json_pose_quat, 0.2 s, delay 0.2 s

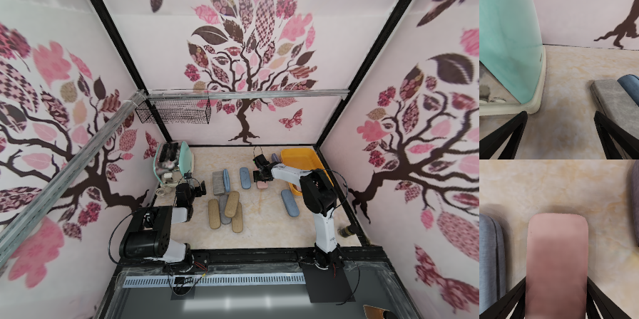R 439 -88 23, 42 2 -91, 5 -100 0, 69. L 375 317 71, 90 1 -43, 3 -100 4, 94. Camera -57 60 801, 64 -1 -77, -2 -100 -1
{"right": {"position": [0.439, -0.088, 0.023], "rotation": [0.006, -0.976, -0.025, -0.214], "gripper": 0.069}, "left": {"position": [0.375, 0.317, 0.071], "rotation": [0.007, 0.846, 0.024, 0.532], "gripper": 0.094}}

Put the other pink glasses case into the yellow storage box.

{"right": {"position": [0.438, -0.147, 0.133], "rotation": [-0.029, -0.968, 0.140, -0.208], "gripper": 0.028}}
